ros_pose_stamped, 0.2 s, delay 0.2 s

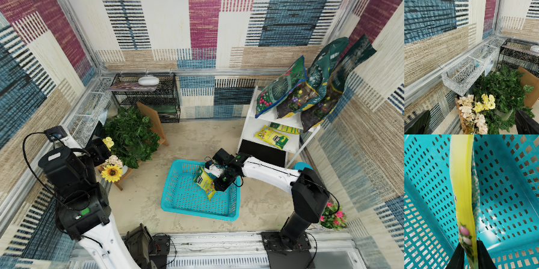R 220 -18 86, -7 34 -94, 69 -66 -30, 16. L 210 428 475, 83 52 -21, 53 -85 0, 94. Camera -98 60 895, 63 -1 -78, -3 -100 -1
right_pose: {position: {x: 0.2196, y: -0.0184, z: 0.0861}, orientation: {x: -0.911, y: -0.371, z: -0.033, w: 0.176}}
right_gripper: {position: 0.0159}
left_pose: {position: {x: 0.2102, y: 0.4276, z: 0.4747}, orientation: {x: -0.748, y: -0.212, z: -0.604, w: 0.174}}
left_gripper: {position: 0.0936}

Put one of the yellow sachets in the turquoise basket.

right_pose: {position: {x: 0.2199, y: -0.0108, z: 0.0959}, orientation: {x: -0.907, y: -0.375, z: -0.041, w: 0.186}}
right_gripper: {position: 0.0000}
left_pose: {position: {x: 0.2102, y: 0.4275, z: 0.4746}, orientation: {x: -0.748, y: -0.212, z: -0.604, w: 0.174}}
